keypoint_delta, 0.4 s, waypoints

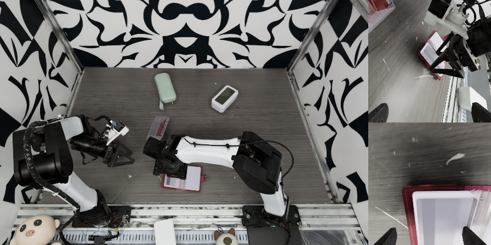R -50 809 249, -11 99 0, 99 11 -11, 71. L -198 740 290, 88 47 -11, 31 -72 -62, 90. Camera 839, 1 86 51, 100 -1 0

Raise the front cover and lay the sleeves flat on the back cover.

R513481500490496503498502501 L500500500502497497499503503
